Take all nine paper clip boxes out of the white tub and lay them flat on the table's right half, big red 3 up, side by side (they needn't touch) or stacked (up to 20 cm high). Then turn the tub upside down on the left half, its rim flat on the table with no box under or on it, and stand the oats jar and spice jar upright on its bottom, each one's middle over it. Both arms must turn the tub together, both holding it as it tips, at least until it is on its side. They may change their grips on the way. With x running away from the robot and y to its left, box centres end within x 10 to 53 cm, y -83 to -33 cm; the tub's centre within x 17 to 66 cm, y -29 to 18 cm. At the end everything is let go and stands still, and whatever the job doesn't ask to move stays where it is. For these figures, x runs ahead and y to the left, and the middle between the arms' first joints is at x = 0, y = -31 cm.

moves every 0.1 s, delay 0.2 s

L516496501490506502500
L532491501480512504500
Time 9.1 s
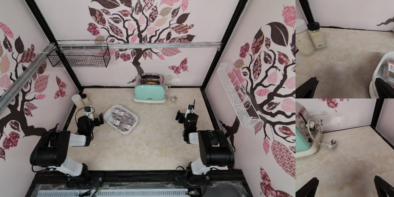C550 R561696381512537592598511483094 L403701380493537593600500508093

L547491495468519506491
L552500485457522507491
L551521466444524509489
L549534449435525511493
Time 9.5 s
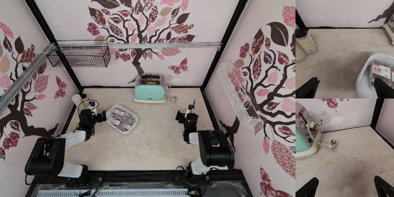C550 R561696381512537592598511483094 L413693383502548588600504496087

L548528448437525511491
L547515451441525510494
L546502457446525509491
L543494460449523508494
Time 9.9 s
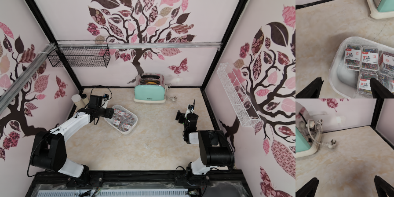C550 R561696381512537592598511483094 L430692380513583555595505469075

L543500469453521508492
L543508475455519508495
L534524484466513507500
L524535490476508506500
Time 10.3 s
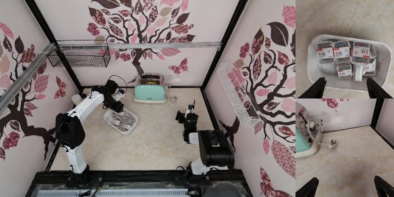C550 R561696381512537592598511483094 L448688381515598516585496448065

L507526485483504505500
L500511486489502503500
L497501488493500501500
L497498490495500500500
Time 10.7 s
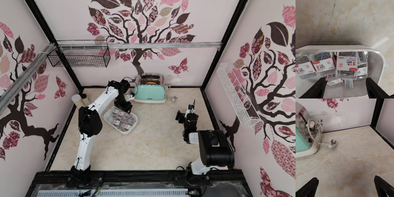C550 R561696381512537592598511483094 L458697381510599496580490441064

L497499491495500500500
L498499491495500500500
L498499492496500500500
L498500495
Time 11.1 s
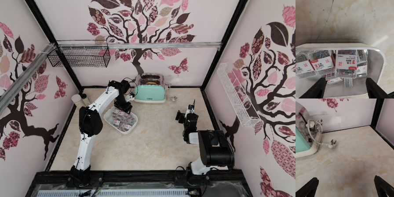C550 R561696381512537592598511483094 L458697380509599494580489441064

L498501498
hold
hold
hold
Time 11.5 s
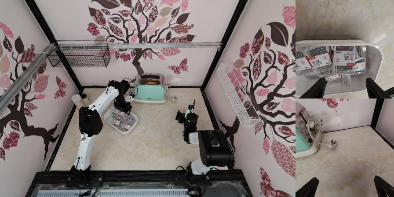C550 R561696381512537592598511483094 L457696379509599491580487441064

hold
hold
hold
hold
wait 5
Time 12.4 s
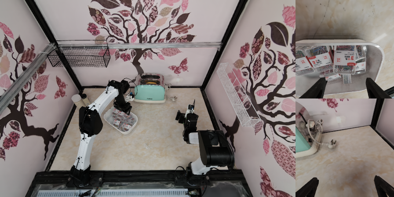C550 R561696381512537592598511483094 L457696379509599491580487441064

hold
L501507499502501502500
L501515498504501504500
L501520497504501506500
L501515499507501506500
L504500504509501504500
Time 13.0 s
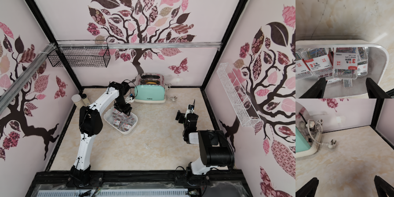C550 R561696381512537592598511483094 L456701378507599488580487442064

L503492504509500502500
L501485505508499501500
L499485503506499501500
L499485501505499501500
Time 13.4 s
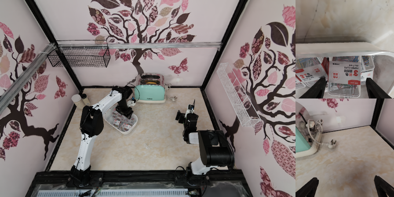C550 R561696381512537592598511483094 L457707377504599490579491439063

L499485501505499500500
L499486501504499500500
L500490500503499500500
L500498499
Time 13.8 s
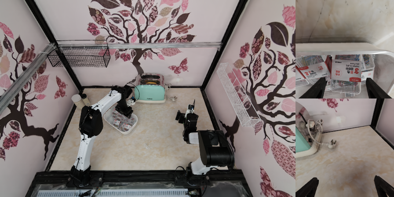C550 R561696381512537592598511483094 L457705378503600494580493440063

L500503499
L500504499
L500502500
hold
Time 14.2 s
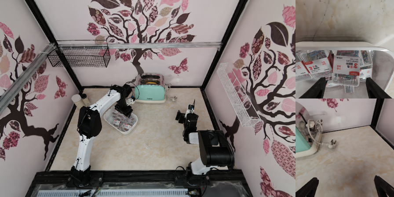C550 R561696381512537592598511483094 L457703378503600496580495440063

L501502500
L501502500
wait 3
L500508500
L500514500
L500520499
L500521500
L501514501
L501509502
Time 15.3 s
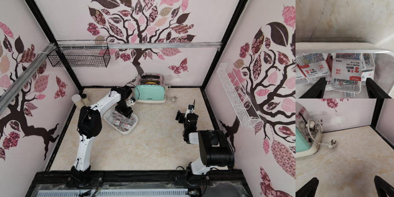C550 R561696381512537592598511483094 L457706377503600495580495440063

L501506501
L500505500
L500505498
L500505498
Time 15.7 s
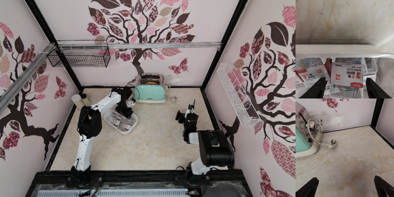C550 R561696381512537592598511483094 L457708378503600496580495440063

L499504498
L499503499
L499503499
L500503499
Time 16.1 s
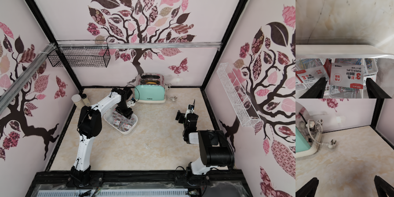C550 R561696381512537592598511483094 L457709378503600496580495440063

L500503499
L500502500
hold
hold
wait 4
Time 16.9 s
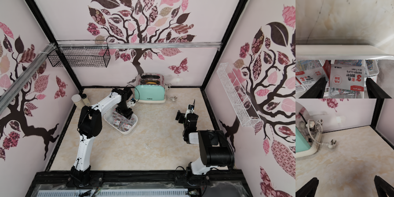C550 R561696381512537592598511483094 L457709378503600495580495440063

hold
L500499501500500500473
L500499501500500500473
L500499501500500500485
L500499501501500500487
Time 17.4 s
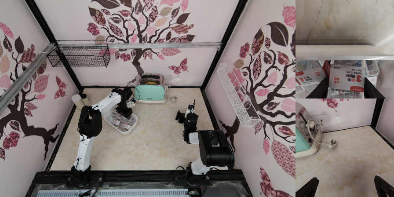C550 R561696381512537592598511483094 L457710377503600495580495440051

L500499501501500500487
L500499501501500500487
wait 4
L497483497501500499490
L494468494
L494442493506496498490
L496418492511493497490
L524427502521479494490
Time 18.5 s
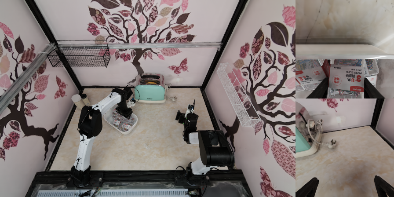C550 R561696381512537592598511483094 L457708377503600494580495441050

L550448512529466492490
L572479515531458491490
L581500520532454489490
L578513523530456488490
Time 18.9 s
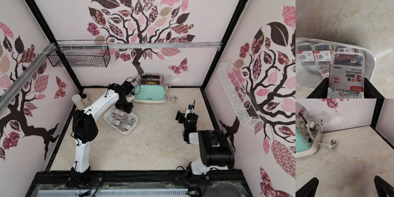C550 R561696381512537592598511483094 L465690377505599515590502456050

L575522528530459488490
L557545525522470491490
L544559522517481492490
L521556516510489495490
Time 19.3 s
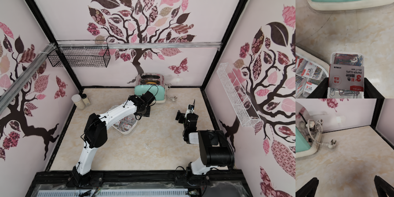C550 R561696381512537592598511483094 L493698378504592540599502487050

L506551513506494498490
L499535510504496500490
L497524507503498501490
L497511507504498501490
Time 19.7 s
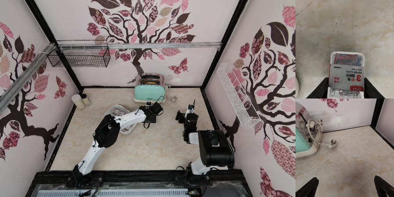C550 R561696381512537592598511483094 L500718379501589545600500497050

L497506506503499501490
L496506504502499501519
L496506503502499501519
L496506503502499501515
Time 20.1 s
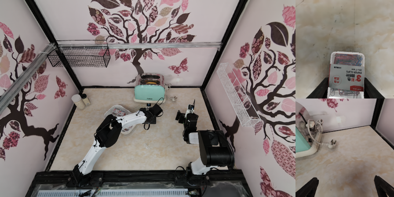C550 R561696381512537592598511483094 L501721379501589546600500498052

L496505503
L497502503
L498501503
L498502502
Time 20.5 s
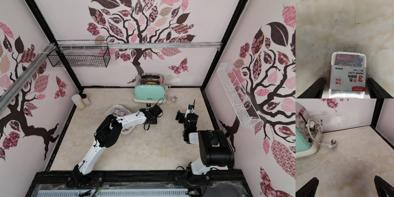C550 R561696381512537592598511483094 L500722380501588547600500498068

L498502501
L498503500
L498503500
L498502500
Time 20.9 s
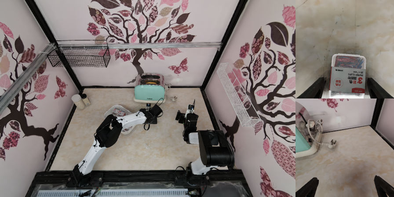C550 R561696381512537592598511483094 L500722380501588548600500498068

hold
hold
hold
hold
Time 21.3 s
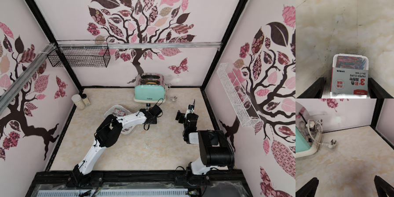C550 R561696381512537592598511483094 L500722380500588548600501499068

hold
L500483497
L500467495
L496440487496503502500
L494413482494505502500
L476409476484515502500
L456418468473525502500
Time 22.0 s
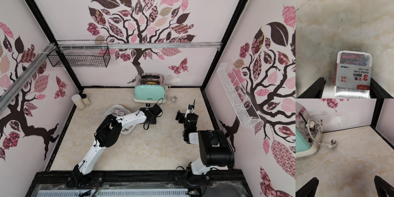C550 R561696381512537592598511483094 L498719379496589545600505499068

L435446472466529504509
L426470478463530504509
L431493485467527503508
L439506488472525500500
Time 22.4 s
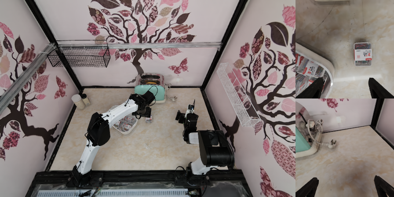C550 R561696381512537592598511483094 L485698377500596527598505482074

L461519488480517499500
L477529487486510499500
L494523486491506499500
L506511489495505497500
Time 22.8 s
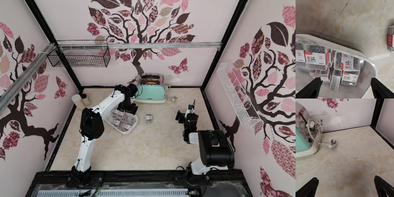C550 R561696381512537592598511483094 L462700379498600504594503467079

L511499497499503495500
L510496497500503496500
L509496495499502496500
L508496494498502497500
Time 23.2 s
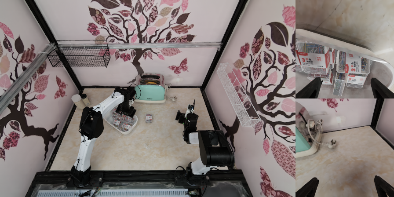C550 R561696381512537592598511483094 L460705377497600500593503465079

L507496494499502497500
L505496495
L502496497
L501495499
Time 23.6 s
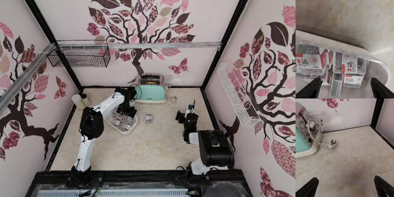C550 R561696381512537592598511483094 L462705376499600498593501463079

L500494501
L499494501
L499494501
L499494501
L500495501
L500496500
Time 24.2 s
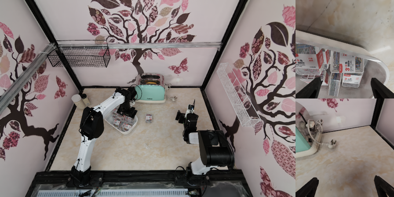C550 R561696381512537592598511483094 L462705376499600498593500462079

hold
hold
hold
hold
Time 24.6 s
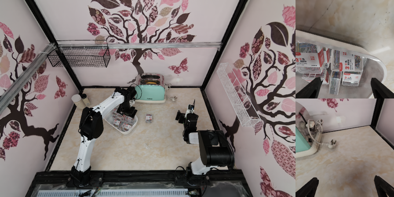C550 R561696381512537592598511483094 L462704376500600499593500463079

L501512499499495500500
L503523497499490499500
L503529497499490499500
L505528500500493498500
L507523505502495497500
L507522506502497498500
L505518505502498498500
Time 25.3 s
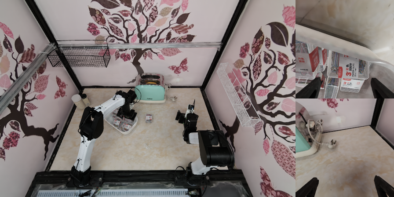C550 R561696381512537592598511483094 L461711374499600496595500469079

L504514504
L503511502
L503509502
L503508501
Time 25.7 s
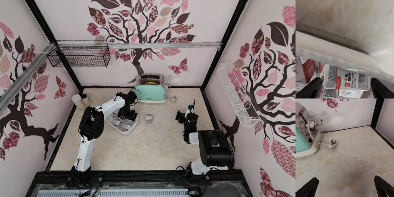C550 R561696381512537592598511483094 L462714375500600498595499470079

L502508500
L502508500
L501507499
L501506499
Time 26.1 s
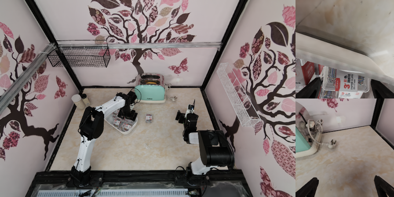C550 R561696381512537592598511483094 L463715375501600499595498470079

L500506499
L499506498
L499506499
L499505499
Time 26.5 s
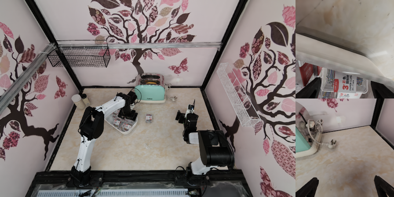C550 R561696381512537592598511483094 L463715375502600499596498471079

L499503499
hold
hold
hold
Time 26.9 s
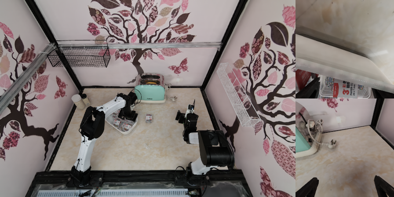C550 R561696381512537592598511483094 L463716375501600498596498471079

L500499500500500500477
L500499500500500500477
L500499500500500500487
L500499501500500500488
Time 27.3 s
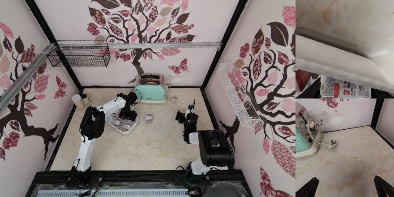C550 R561696381512537592598511483094 L463716375501600498596498471069

L500499501500500500488
L500499501500500500488
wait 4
L499483499501500500490
L498467498502500499490
L495443495503499499490
L492421493505498498490
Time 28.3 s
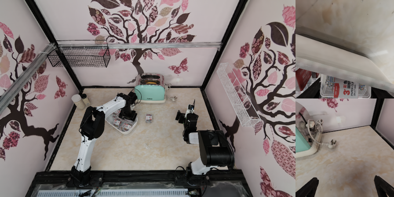C550 R561696381512537592598511483094 L463716375501600497596498471069

L506411489516492496490
L520410485525485494490
L537438470531480493490
L553468460533477493490
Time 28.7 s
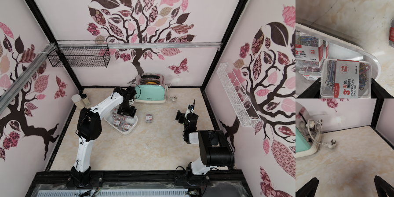C550 R561696381512537592598511483094 L464698374503600504597498474069

L556498454531476495490
L557510459531475496490
L557513464532476493490
L558511467532478490490
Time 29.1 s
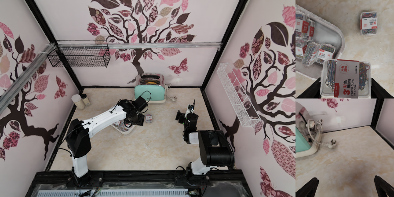C550 R561696381512537592598511483094 L481692354503596527599501485069

L547531478526484490490
L534555487518489493490
L512562499511493497490
L502554507508495499490
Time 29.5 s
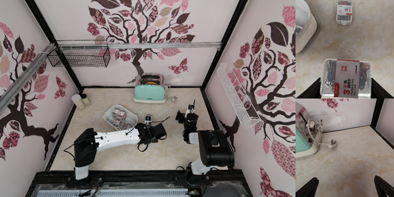C550 R561696381512537592598511483094 L500701336504588548600499494069

L500532509507497499490
L500517508507498499490
L499505508507498499490
L496501507506498500490
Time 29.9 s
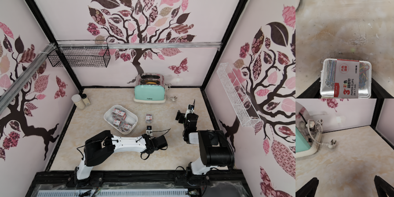C550 R561696381512537592598511483094 L500721334500587549600502497069

L495500506505498501520
L495500506505498501520
L494500506505498501515
L494500506505499501500
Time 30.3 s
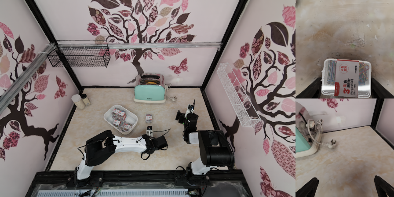C550 R561696381512537592598511483094 L501721335501586550600500498080

L495500504504499501500
L497499503
L500498502
hold
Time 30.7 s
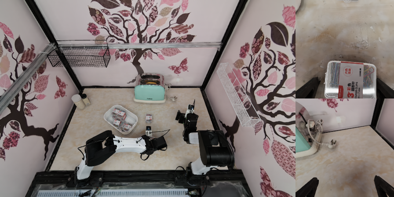C550 R561696381512537592598511483094 L499722336499585553600501499087

hold
hold
hold
L500481497
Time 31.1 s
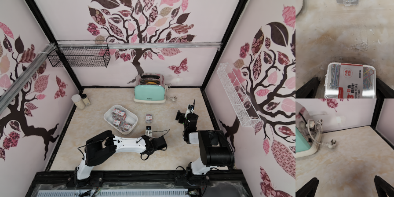C550 R561696381512537592598511483094 L499722337499584554600501499087

L500463495
L495435491497507504500
L491409488495513507500
L486415494491528513500
L478437499487540519500
L468473504484546526500
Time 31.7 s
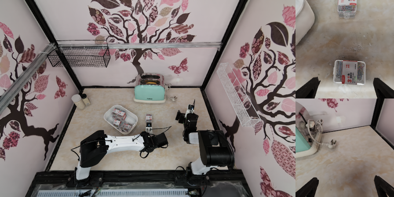C550 R561696381512537592598511483094 L499705335500584554600504493087

L464495509483547529500
L467499508482547527500
L471496507482548524500
L472491508482547522500
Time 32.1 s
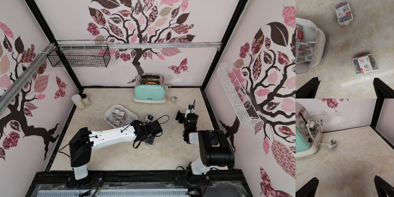C550 R561696381512537592598511483094 L489696339497590544587524457087

L474488510483547520500
L474487511483546520496
L473490510483546520500
L473493511482546521500
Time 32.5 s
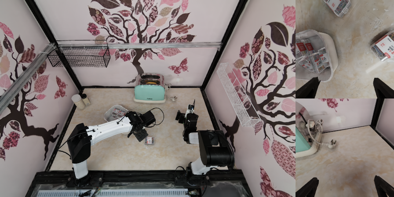C550 R561696381512537592598511483094 L478696344490594533556533424087

L472496511481546522500
L473497512481546522500
L472496513482545522500
L472496516483545522500
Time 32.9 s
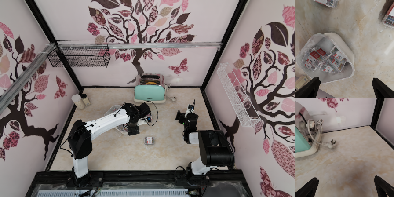C550 R561696381512537592598511483094 L469693350481595527514529405084

L473496519485545522500
L473505523486542521500
L473512525488540519500
L476524516489527514495
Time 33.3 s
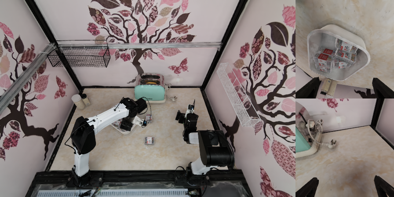C550 R561696381512537592598511483094 L459692357471593524471516406084

L479534507490516509495
L489528501493508505500
L497518501495505501500
L502506502498503499500
